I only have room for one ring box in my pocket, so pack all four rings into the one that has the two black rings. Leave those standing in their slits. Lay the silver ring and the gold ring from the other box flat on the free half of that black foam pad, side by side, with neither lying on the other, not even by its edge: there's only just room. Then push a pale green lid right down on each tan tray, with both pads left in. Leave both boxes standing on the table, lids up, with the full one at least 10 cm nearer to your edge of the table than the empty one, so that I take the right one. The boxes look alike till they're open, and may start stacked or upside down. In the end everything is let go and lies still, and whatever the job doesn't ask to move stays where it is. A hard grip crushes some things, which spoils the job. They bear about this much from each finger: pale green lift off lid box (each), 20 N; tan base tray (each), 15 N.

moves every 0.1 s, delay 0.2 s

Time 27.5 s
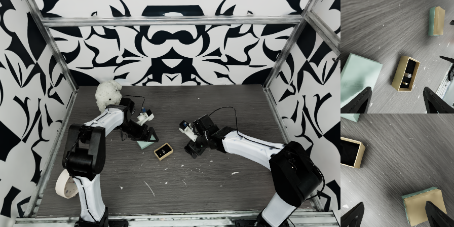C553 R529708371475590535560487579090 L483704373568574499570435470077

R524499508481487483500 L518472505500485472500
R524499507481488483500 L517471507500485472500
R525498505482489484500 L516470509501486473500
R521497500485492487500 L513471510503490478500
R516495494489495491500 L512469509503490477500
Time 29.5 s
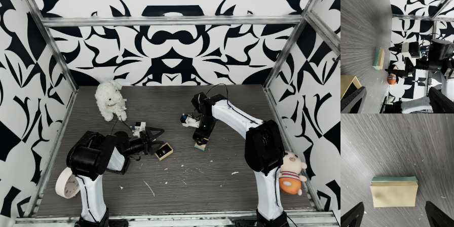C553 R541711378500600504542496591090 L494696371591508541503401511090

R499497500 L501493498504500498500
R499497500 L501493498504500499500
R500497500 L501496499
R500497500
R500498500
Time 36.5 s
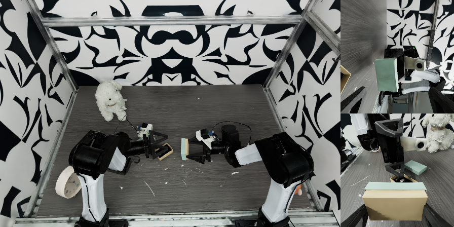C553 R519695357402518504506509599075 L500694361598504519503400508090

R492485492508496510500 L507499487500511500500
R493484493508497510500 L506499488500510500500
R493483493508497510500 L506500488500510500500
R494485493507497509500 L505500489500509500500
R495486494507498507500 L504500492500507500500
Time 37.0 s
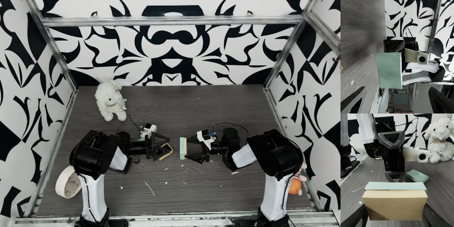C553 R517693356400508502502507600075 L502694357600504509503400507090

R496486495506498506500 L502499495500505499500
R497487496506499504500 L502499497500503499500
R497491496505499503500 L502499498
R497492497505499502500 L501499498
R498493497504500502500
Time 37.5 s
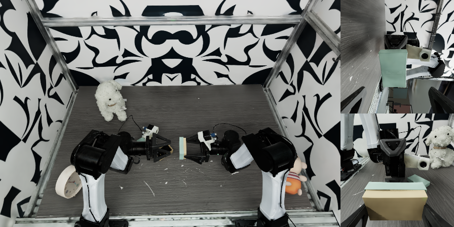C553 R516691355400504501501504600075 L503694356600504504504400508090

R499496498
R500497499
R500498501
hold
hold
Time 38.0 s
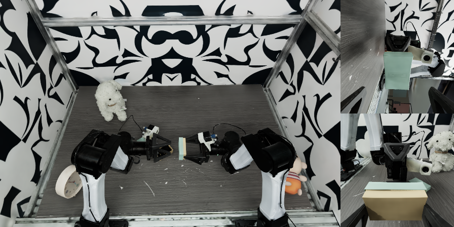C553 R516690353400502500500501600075 L503694356600504503504400508090

hold
L510499500502502500500
L517499500502504500500
L521500500502505500500
L515502502
L511505503
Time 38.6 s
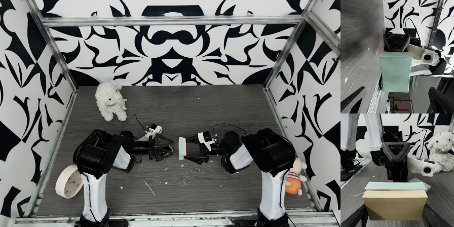C553 R516690353400502500500501600075 L508693355600503497503400505090

L509505503
L510506503497499501500
L507506505497498501500
L507506506496497502500
L507505506496496502500
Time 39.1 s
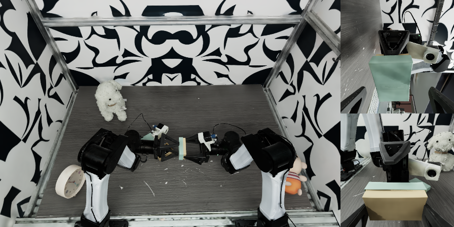C553 R516690353400502500500501600075 L512692354600502494503400503090

L509504505497497501500
L507504506497497501500
L503504507497496501500
L501505507497496502500
L500505506497496502495
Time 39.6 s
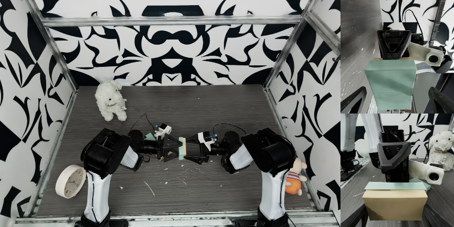C553 R516690354400502500500501600075 L515693354600502493503400503090

L500505505497496502495
L500504505497497502494
L500503504497497501494
L499502502498498501494
L499500501499499500494
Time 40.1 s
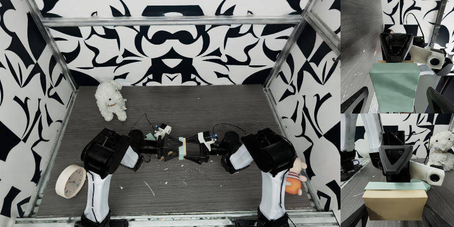C553 R516690354400502500500501600075 L515694355600503495504400505083

L499500500500500500494
L499499499500500500494
L499499499500500500494
hold
L499498499
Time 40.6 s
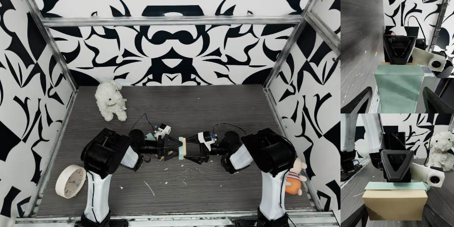C553 R516690354400502500500501600075 L515694356600504497504400507072

hold
hold
L500498499
L500498500501500500495
L500498500501500500495
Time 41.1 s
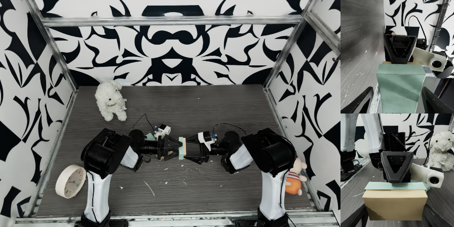C553 R516690354400502500500501600075 L515695355600504497504400507069

L500498500501500500494
L500499500500500500494
L500500500500500500494
L500501500500500500494
L500501500500500500494
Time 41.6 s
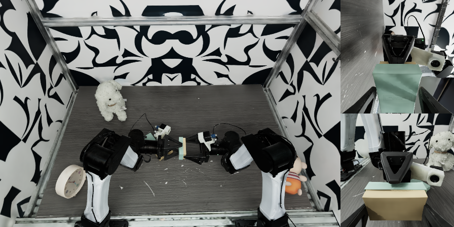C553 R516690354400502500500501600075 L515694355600504497504400506059

L500501500500500500494
L500501500500500500494
L500501500500500500495
hold
hold
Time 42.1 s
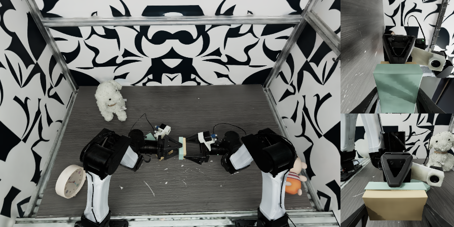C553 R516690354400502500500501600075 L515694355600504497504400506050

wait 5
L503500500
L505500500
R500501500500500500516 L505500500
R500501500500500500516 L505500500
R500501500500500500510 L504501500
L502501501
L502501501
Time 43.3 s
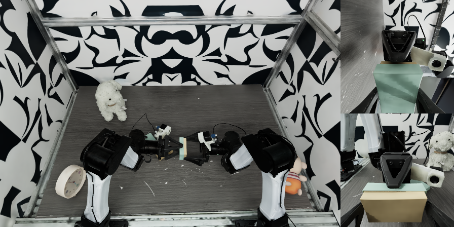C553 R516690354400502500500501600090 L516694355600504497504400506050

L501500501
L501500501
hold
R505500500 L494501502
R510500500 L487501502
R515501500 L481501501
R519500499 L477501499
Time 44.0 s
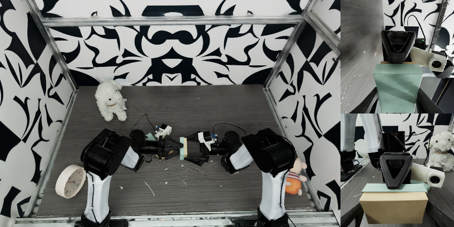C553 R516690354400502500500501600090 L516694355600504497504400506050

R514499498 L476504489499501508500
R507499496 L477505480498500515500
R502498495500497500500 L478503474498500521500
R501498496 L478506473497499524500
R501498496 L476522473493497527500
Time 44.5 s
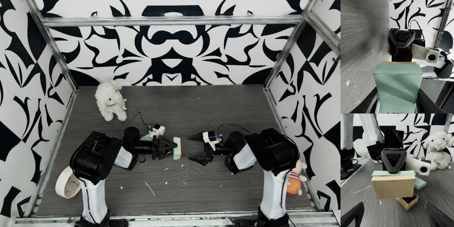C553 R521690355400502502502501600090 L508691354599513500513401504050

R501498496 L474530473489495530500
R501498497 L472526472490495530500
R501498498 L472520473492495529500
L473517472493495528500
L473516472493495528500
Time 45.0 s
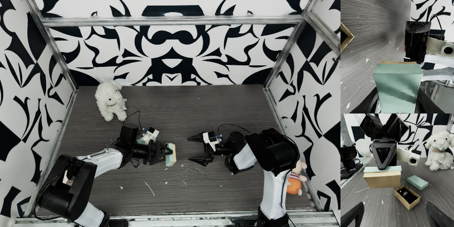C553 R521690353400502500500501600090 L501694347591540505540409508050

L474514473493495528500
L475511474494495528500
R490507491500498496500 L474510475494495527500
R480512481501495492500 L473509475495494527500
R481511482501496492500 L478507481495495520500
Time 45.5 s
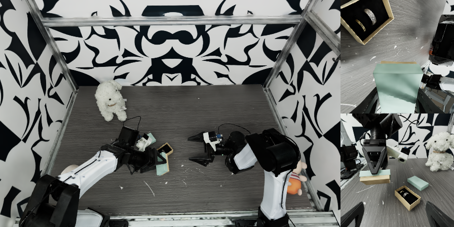C553 R521690353400502500500501600090 L492698338570571507569430516050

R477516478502495490500 L478507481495495520500
R476524478501496488500 L477506482495493521500
R481523483500497490500 L482503484496494517500
R478523480501496489500 L481502484497493518500
R476523480502496488500 L478503484497492520500
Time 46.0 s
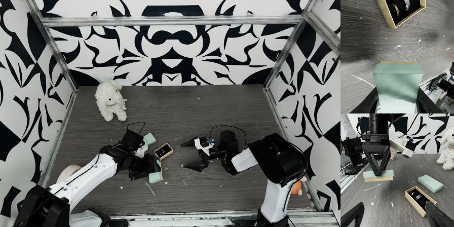C553 R512693343401513490490501599090 L485700331549587507585451519050

R480517485503497490500 L482502486497493516500
R476515483504496490500 L484511489497493512500
R476515485505496489500 L486520492497494508500
R479512489505497491500 L489520492497495506500
R478511487505496492500 L491517492497496504500
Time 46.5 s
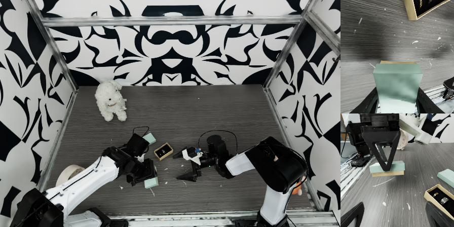C553 R505700335404524484484503599090 L482702328534594508591465523050

R480512491504498493500 L495509495498496502500
R480511492504498493500 L497506496498497501500
R482509494504498495500 L496505495497497501500
R484509497503499496500 L496505494497498501500
R485509500503500498500 L496505494497498501500
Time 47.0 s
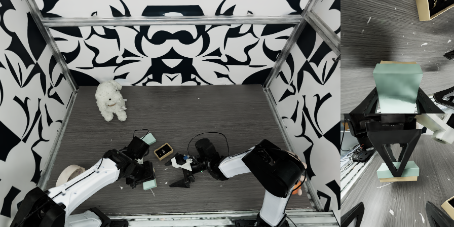C553 R498704328408533479479503598090 L480705327531595508592468524050

R485510500 L496505494497498501500
R486511501 L497503496
R485509502 L498501497
R484506503
R484505503
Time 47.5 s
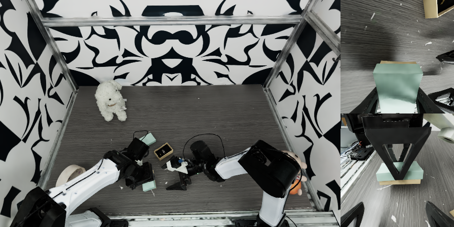C553 R495706326409537479479503598090 L479706326530595507591469526050

R487504503
R490503503
R491502504
R492502503
R492502503
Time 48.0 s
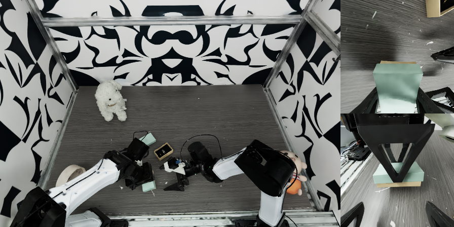C553 R493707326409537479479503598090 L479706326530595506591470527050

R492502503
R493502502
R496501501
R498500501
hold
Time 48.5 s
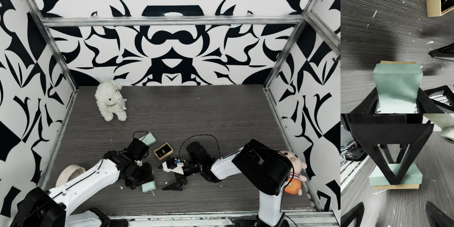C553 R491708327409536480479501598090 L479706326530595506591470527050

hold
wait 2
R493503499502499499500
R488504499504499499500
R487504499505499499500
R489505498504500498500
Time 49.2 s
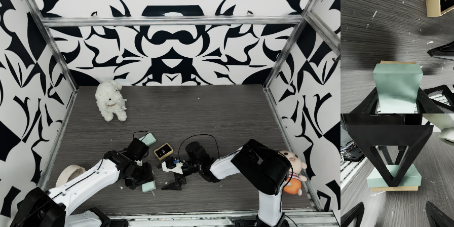C553 R489708327409536480478499598090 L479706326530595506591470527050

R492506499503501498500
R492506499
R494506499
R494505498
R493504498
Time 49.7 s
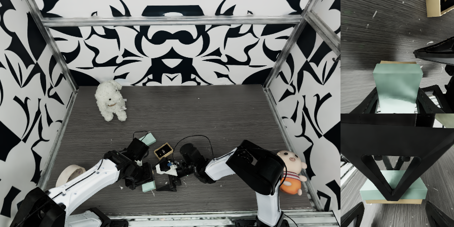C553 R485710326410538481478496597090 L479706326530595506591470527050

R493502498
R496501499
hold
hold
hold
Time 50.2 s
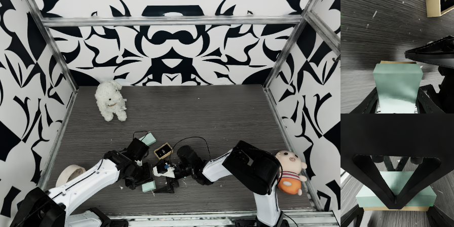C553 R483711325410539481478496597090 L479706326530595506591470527050

hold
R500500500500500500495
R500500500500500500495
R500500500500500500495
R500500500500500500495
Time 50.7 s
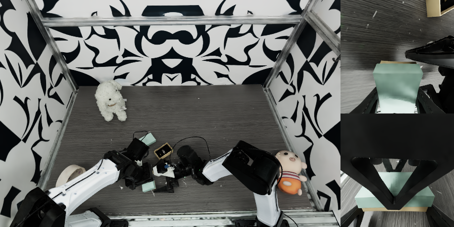C553 R483711325410539482478495597087 L479706326530595506591470527050

R500500500500500500495
R500500500500500500495
R500500500500500500495
R500500500500500500495
R500500500500500500495
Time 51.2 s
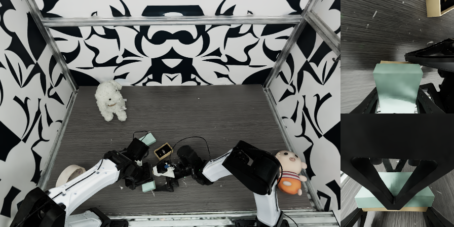C553 R483711325410539482478495598079 L479706326530595506591470527050

hold
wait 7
L498494500
L496489500
L495484499
L494480499
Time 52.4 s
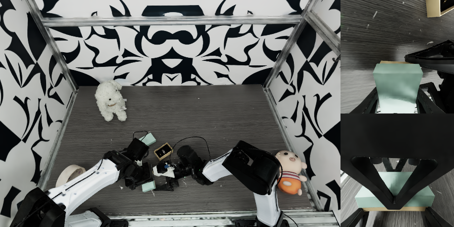C553 R483711325410539482478495597075 L479706326530595507591470527050

L491471498
L489465497
L492471498
L495483496
L498495495497502501500
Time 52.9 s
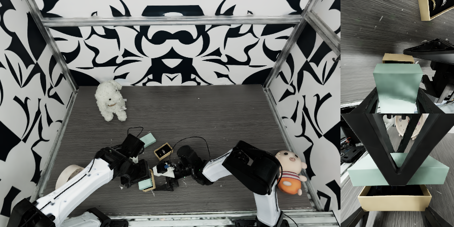C553 R482711325410539482478495598075 L476697326530595509591469528050

L499497496
L501497499
L502496500
L502496501
L502497502
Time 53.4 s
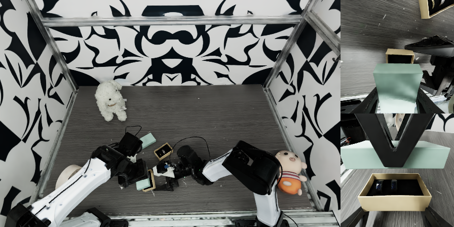C553 R482711325410539482478495598075 L475695324529596507592471527050

hold
hold
hold
hold
hold
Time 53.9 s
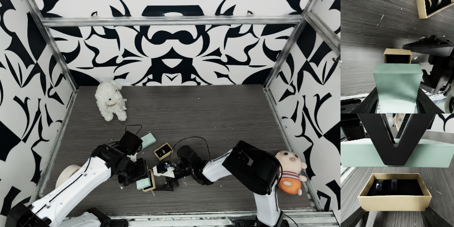C553 R482711325410539482478495598075 L475695325529595506592470527050

R501503499497500501500 L487507504499500506500
R501507499494500501500 L474514508498500512500
R501506498494500501500 L474514508498500513500
R501509497496499502500 L469516508498501516500
R500510498498499503500 L464517509498502518500
R500509498499498502500 L468514508499501516500
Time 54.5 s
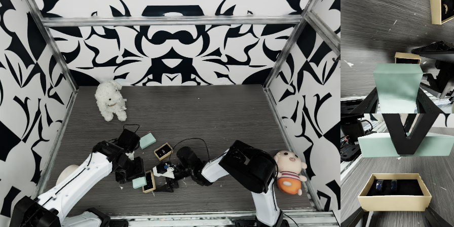C553 R483714325410539481479500598075 L470698326523597503593478529050

R501505498 L466517508498502518500
R501498498 L466517507498502518500
R501498499 L470516507498502516500
R501498499 L477519505500501512500
L486520503501502508500
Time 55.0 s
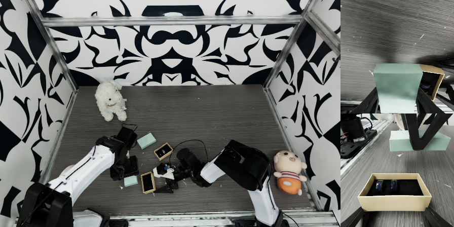C553 R482717324410538480479500598075 L460703330506600499596495529050

L490523501501501506500
L491521499500500505500
L493519498500500504500
L493516499501500504500
L493516498501500504500
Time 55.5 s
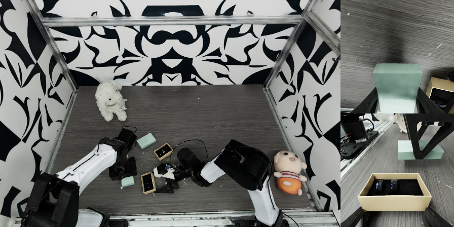C553 R483716324410537479478501597075 L457709331500600498596500527050

L493516497500500504500
L493516497500500504500
L493516497500500504500
L493515496500500504500
L493511496500500504500
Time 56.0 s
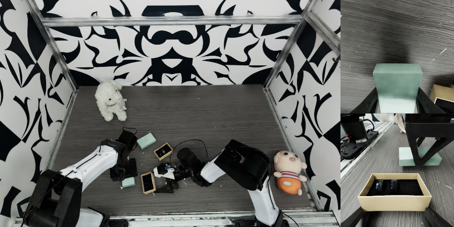C553 R483716324409537479477501597075 L457713332500600499596500527050

L493509496500500504500
L493507496500500504500
L493507495499499504500
L493507494499499504500
L492507494499500504500
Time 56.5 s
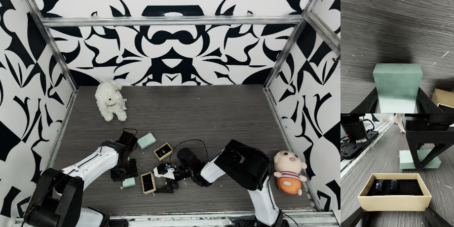C553 R483716324409537479477501597075 L458714332501600500596499527050

L493506495499500504500
L496503497
L498501500
hold
hold
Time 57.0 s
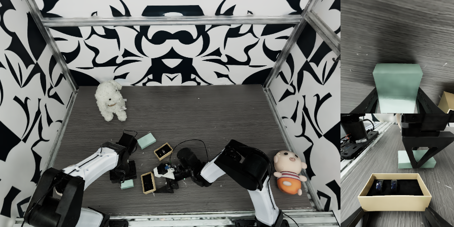C553 R483716324409537479477501597075 L456716331497600499596503527050

hold
hold
R500501500500501500516 L500500499499499499518
R500500500500501500516 L500500499499499499518
R500501500500501500510 L501500499500500499511
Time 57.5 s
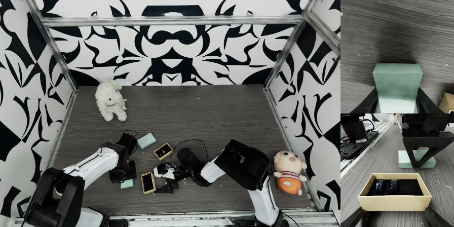C553 R483716324409537479477501597078 L455716331497600500596503527053

R500502499
R501502499
R501503499
R511493502 L502487501
R520483504 L502476501
